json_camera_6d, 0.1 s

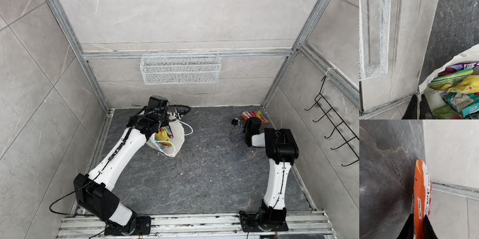R 470 11 1093, 36 -44 82, 10 -86 -50, 12. L -83 -37 785, 7 -26 96, 23 94 23, 3. Camera 903, -1 -64 -77
{"right": {"position": [0.470, 0.011, 1.093], "rotation": [-0.929, -0.261, 0.264, 0.099, -0.859, -0.502], "gripper": 0.012}, "left": {"position": [-0.083, -0.037, 0.785], "rotation": [0.970, -0.207, -0.127, 0.232, 0.944, 0.234], "gripper": 0.003}}

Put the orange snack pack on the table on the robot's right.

{"right": {"position": [0.469, 0.004, 1.100], "rotation": [-0.939, -0.257, 0.230, 0.101, -0.842, -0.530], "gripper": 0.006}, "left": {"position": [-0.083, -0.037, 0.785], "rotation": [0.970, -0.207, -0.127, 0.233, 0.944, 0.235], "gripper": 0.000}}
